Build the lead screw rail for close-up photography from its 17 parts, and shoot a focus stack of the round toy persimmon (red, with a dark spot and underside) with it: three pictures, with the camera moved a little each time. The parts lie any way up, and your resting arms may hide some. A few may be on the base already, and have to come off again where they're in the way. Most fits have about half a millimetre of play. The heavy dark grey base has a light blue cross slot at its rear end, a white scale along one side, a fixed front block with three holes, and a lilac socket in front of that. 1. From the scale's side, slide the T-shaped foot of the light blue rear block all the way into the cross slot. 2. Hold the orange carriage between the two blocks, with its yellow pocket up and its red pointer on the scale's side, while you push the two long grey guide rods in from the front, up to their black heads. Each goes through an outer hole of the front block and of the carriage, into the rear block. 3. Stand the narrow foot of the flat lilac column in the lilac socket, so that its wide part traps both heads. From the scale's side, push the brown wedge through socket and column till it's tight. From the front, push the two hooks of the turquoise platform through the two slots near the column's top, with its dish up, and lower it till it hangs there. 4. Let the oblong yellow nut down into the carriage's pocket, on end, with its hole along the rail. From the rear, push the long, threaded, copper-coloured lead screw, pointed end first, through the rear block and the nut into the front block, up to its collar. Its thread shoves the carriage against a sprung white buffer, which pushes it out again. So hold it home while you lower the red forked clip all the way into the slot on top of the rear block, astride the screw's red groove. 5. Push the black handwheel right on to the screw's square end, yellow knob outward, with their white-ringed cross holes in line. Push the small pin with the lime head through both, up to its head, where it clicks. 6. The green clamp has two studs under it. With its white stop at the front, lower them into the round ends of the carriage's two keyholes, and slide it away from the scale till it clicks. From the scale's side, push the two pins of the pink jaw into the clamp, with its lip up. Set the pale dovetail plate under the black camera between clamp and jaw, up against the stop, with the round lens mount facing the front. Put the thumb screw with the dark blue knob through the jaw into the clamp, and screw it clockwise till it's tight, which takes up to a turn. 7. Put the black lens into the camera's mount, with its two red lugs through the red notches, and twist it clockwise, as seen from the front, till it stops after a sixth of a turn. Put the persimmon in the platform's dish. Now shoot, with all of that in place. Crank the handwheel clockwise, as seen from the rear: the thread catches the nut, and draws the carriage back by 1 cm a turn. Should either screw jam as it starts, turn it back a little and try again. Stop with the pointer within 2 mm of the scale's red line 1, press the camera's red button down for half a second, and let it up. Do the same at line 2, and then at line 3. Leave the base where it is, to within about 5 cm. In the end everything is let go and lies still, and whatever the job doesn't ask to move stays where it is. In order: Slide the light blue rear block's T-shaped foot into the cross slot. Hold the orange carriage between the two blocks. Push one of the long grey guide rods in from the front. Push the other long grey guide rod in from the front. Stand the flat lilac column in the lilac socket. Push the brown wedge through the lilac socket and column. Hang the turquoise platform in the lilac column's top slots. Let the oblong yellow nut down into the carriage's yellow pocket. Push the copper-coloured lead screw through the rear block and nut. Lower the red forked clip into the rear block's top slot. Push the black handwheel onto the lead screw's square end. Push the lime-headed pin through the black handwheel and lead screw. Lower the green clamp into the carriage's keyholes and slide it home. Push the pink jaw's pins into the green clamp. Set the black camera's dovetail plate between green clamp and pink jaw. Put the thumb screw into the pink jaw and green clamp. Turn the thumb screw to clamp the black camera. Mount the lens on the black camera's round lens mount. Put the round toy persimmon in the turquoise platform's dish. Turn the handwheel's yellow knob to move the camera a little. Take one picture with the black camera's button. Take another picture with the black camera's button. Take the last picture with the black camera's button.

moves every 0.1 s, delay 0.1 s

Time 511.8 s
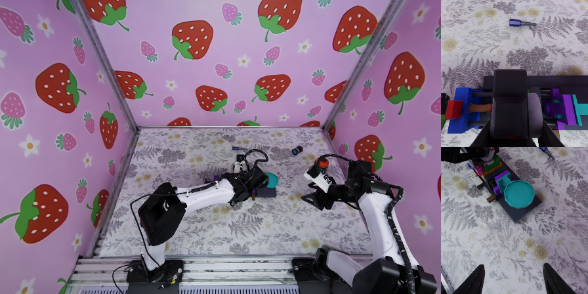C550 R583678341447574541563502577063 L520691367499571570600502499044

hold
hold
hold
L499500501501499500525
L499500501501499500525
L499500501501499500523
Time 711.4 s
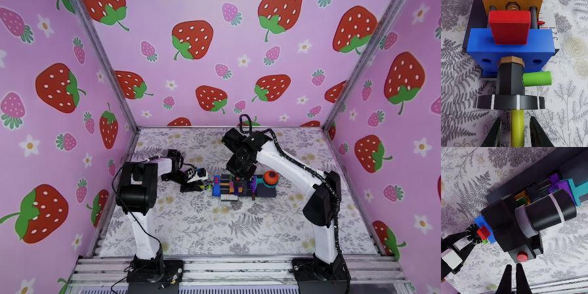C550 R516679361485598515583520448005 L479716367571571501500501400013

L499500500501501500488
L499500500501501500488
L499500500501501500488
hold
hold
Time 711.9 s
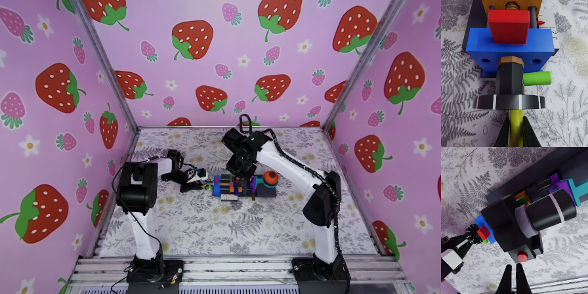C550 R516679361485598515583520448005 L479716367571571501500502400013

hold
hold
L500498501501501500490
L500496503502502500490
L499497506502501501490
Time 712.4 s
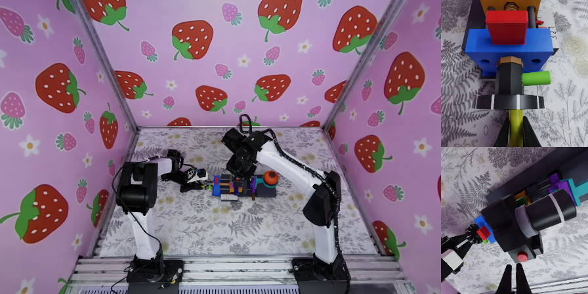C550 R516679361485598515583520448005 L479716367571571501498503400013

L498498509
L496499511502499502490
L495499513503498503490
L494499514504498503490
L494500517504497504490
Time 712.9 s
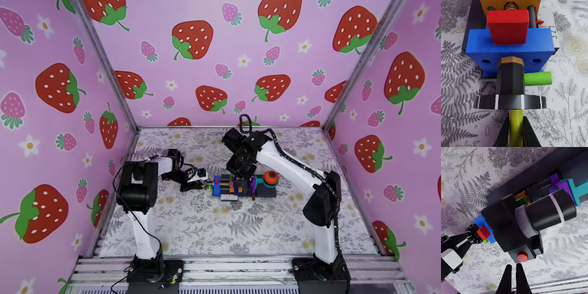C550 R516679361485598515583520448005 L479716368571571500498503400013

L493501519505497504490
L491501521505496505490
L490502522505496506490
L490502522506496506490
L490499521505496504490
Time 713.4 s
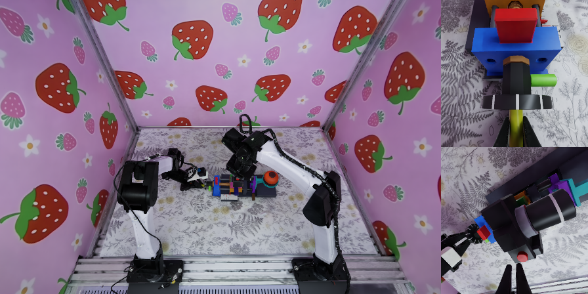C550 R516679361485598515583520448005 L479716370570571501498503400013

L491497520504495503490
L492495522504495502490
L492493523504495501490
L492494521504496501490
L492493519504496501490
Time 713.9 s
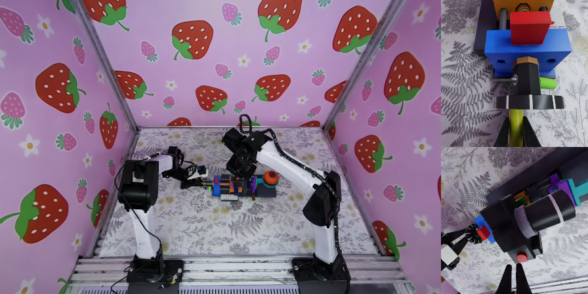C550 R516679361485598515583520448005 L479715372571570502498504400013

L493492519504496501490
L493489520504496501490
L493488521504496500490
L494487520504496500490
L495487518504497500490
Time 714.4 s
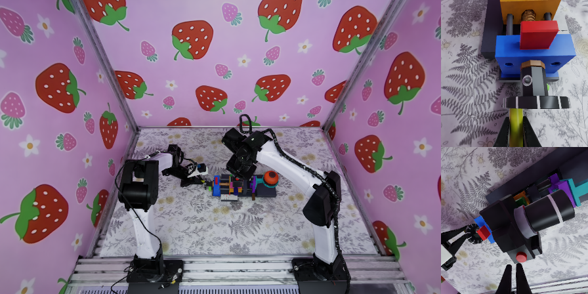C550 R516679361485598515583520448005 L479714374571570502499504400013

L495485518505497499490
L495485518505497499490
L496484517505497499490
L497482516506498499490
L497481516506498498490
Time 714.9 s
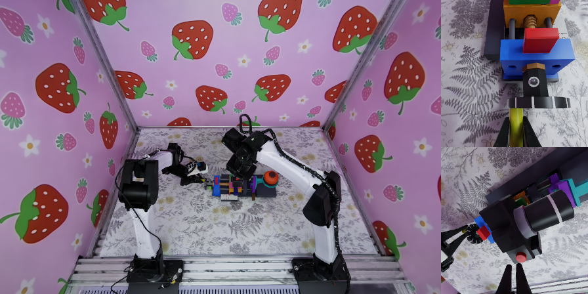C550 R516679361485598515583520448005 L479712374571570501499503400013

L498479515507499498490
L498478515507499498490
L499477513507500498490
L500475512507500498490
L501474511507500497490
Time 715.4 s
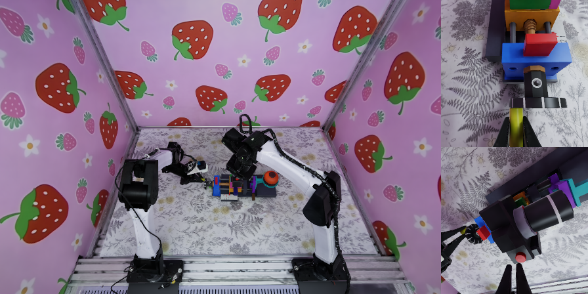C550 R516679361485598515583520448005 L479711374571570500498502400013

L502474511508500497490
L503473510508501497490
L504471508508502497490
L505469506508502497490
L505470505507502497490
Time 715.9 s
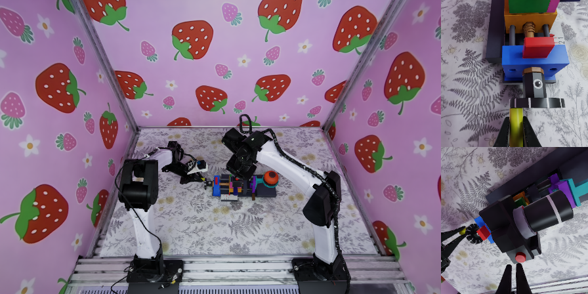C550 R516679361485598515583520448005 L479710374571570500497503400013

L504472503506502497490
L503475501506502497490
L503477499505502497490
L504478497505502497490
L504479494504502497490
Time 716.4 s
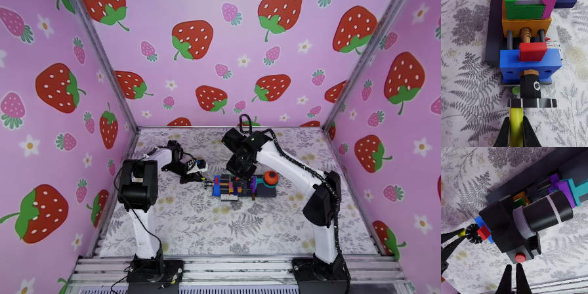C550 R516680361485598515583520448005 L479708373572570499496502400013

L504480493504502497490
L505480491503503497490
L505480490503503497490
L505480488502503497490
L506480486502503497490
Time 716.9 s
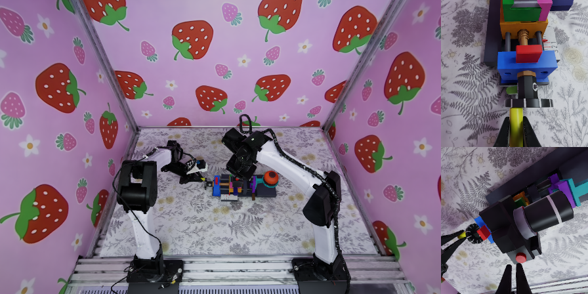C550 R516680361485598515583520448005 L479707372572570499496503400013

L506482485502503497490
L506483483501504497490
L506485483500504498490
L506486482500504498490
L506487483500504498490
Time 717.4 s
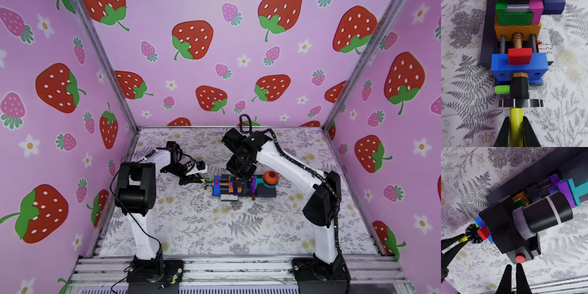C550 R516680361485598515583520448005 L479706370572570499496503400013

L504488487500503499490
L502490492501501499490
L500491495501500500490
L498492497501499501490
L496493500502498502490
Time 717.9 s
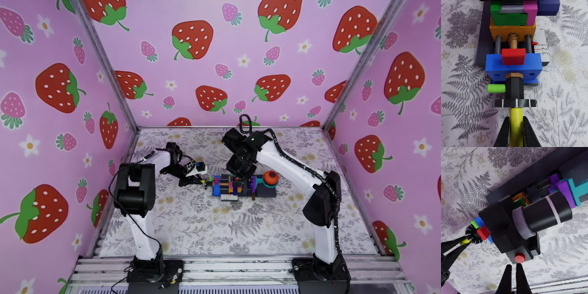C550 R516680361485598515583520448005 L479706369572570499497502400013

L495494502502497502490
L493495504502495503490
L492497505502495504490
L495497504501496503490
L498498503501497503490
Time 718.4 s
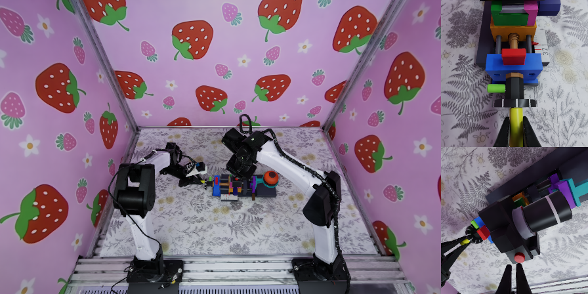C550 R516680361485598515583520448005 L479706369572570499498502400013

L501500501500498502490
hold
L499500502
L499500502
L499500502
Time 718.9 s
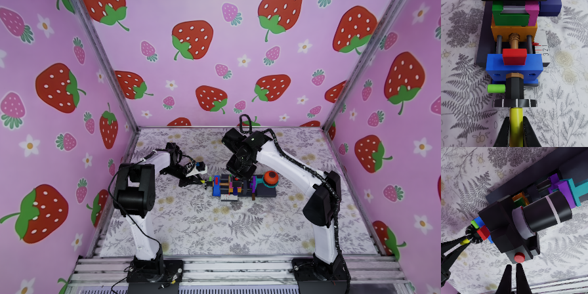C550 R516680361485598515583520448005 L479706369572569499498501400013

L499500502
L499500502
L499500502
L498500501
hold
L498500501
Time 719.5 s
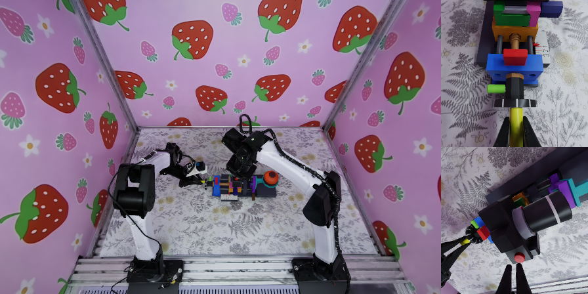C550 R516680361485598515583520448005 L479706368572570500500500400013

hold
hold
hold
hold
hold
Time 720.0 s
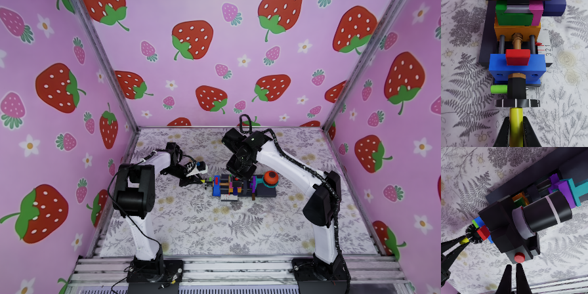C550 R516680361485598515583520448005 L479706369571570501500502400013

L505499499501506500490
L510498498503511499490
L512496487500511497490
L513495477496509494490
L514495473495508493490
L512499473496508495490
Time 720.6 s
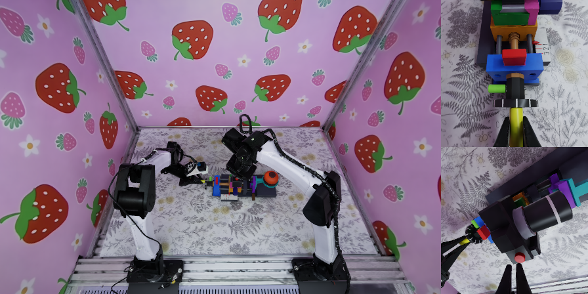C550 R516680361485598515583520448005 L479706368570571499497502400013

L510503475498508497490
L510501480499508497490
L508498488501506497490
L506495494502504498490
L505495496502502498490
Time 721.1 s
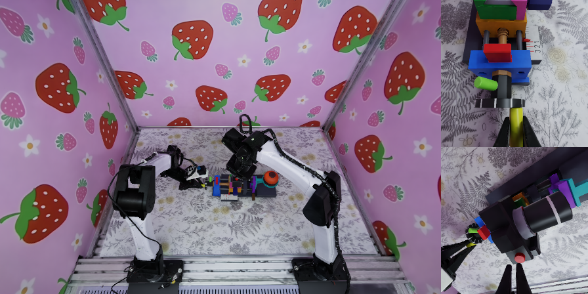C550 R516680361485598515583520448005 L479708365570571497496499400013

L503495499501500498490
L502495501501499498490
L500495504501498499490
L500495505501497499490
L500495505
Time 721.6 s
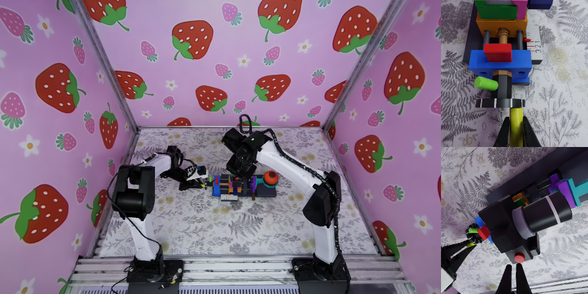C550 R516680361485598515583520448005 L479708365570572498498499400013

L500495505
L500495505
L500495504
L501495504
L501495503
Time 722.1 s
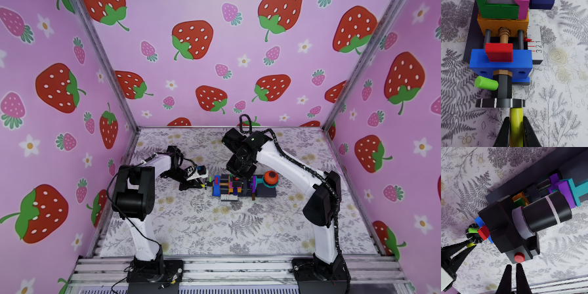C550 R516680361485598515583520448005 L479708365569572498499499400013

L501496503
L501497502
L502497501
L502497501
L502497501
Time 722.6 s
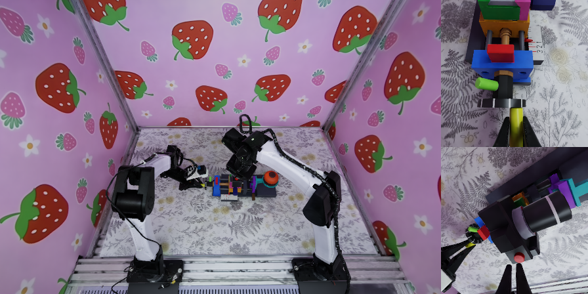C550 R516680361485598515583520448005 L479707365569572499499500400013

L502497501
L502497501
L502498501
L501498501
L501498501
L501498501
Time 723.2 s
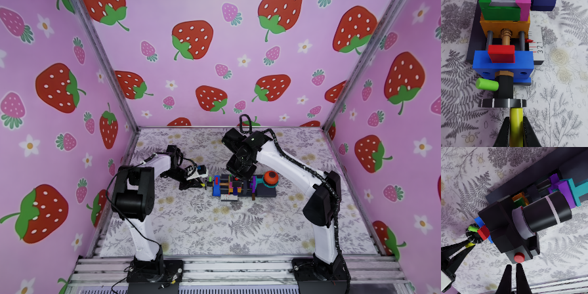C550 R516680361485598515583520448005 L479707365570572499499500400013

L501498500
L501499500
hold
hold
hold
